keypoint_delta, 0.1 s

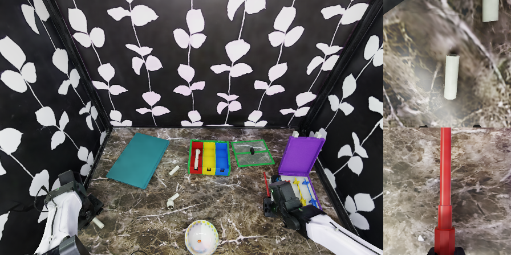R 309 775 320, 5 83 55, 100 -1 -7, 14. L -380 742 255, -13 99 8, 52 1 85, 35. Camera 836, -1 72 70, 100 1 0

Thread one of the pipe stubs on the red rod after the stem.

R574497500498487513470488520 L500500500502500504498500496
